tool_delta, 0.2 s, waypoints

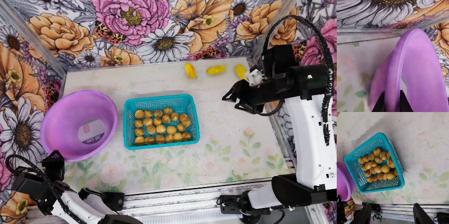R 209 515 276, -40 88 25, 83 46 -30, 55. L -474 704 137, -40 48 78, 24 -77 59, 16. Camera 822, -1 91 42, 100 1 0

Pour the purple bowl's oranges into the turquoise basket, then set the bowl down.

R500500500500500500501 L504498502501502499484
